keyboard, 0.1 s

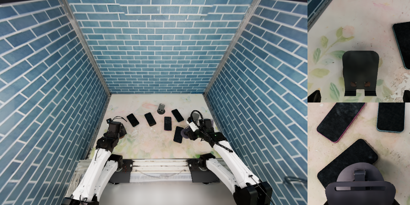R 278 747 330, -33 81 49, 85 3 52, 58. L -286 722 321, -28 74 61, 89 -3 45, 93. Camera 871, 0 77 64, 100 0 0

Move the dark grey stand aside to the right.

R> d32 r1 w7 i2 e4 x13
